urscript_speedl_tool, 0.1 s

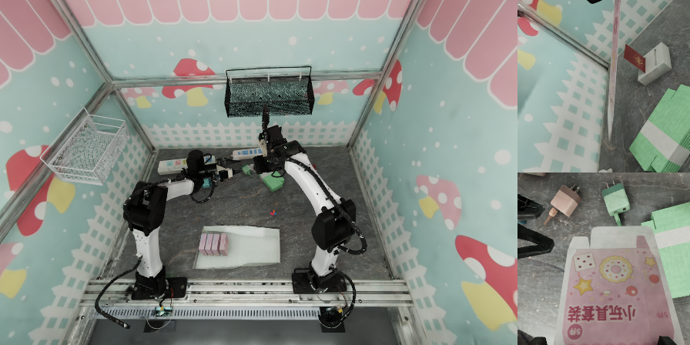R 0 684 543, -35 83 43, 91 19 36, 62. L -111 746 597, 96 10 25, 7 81 -59, 34. Camera 922, -2 80 60, 100 2 0

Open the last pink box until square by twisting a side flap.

speedl(in_tool([0.000, 0.000, 0.000, 0.00, 0.00, 0.00]), a=5) # right
rq_move(96) # right
speedl(in_tool([-0.009, 0.007, 0.044, -0.04, 0.00, -0.03]), a=5) # left
rq_move(161) # left
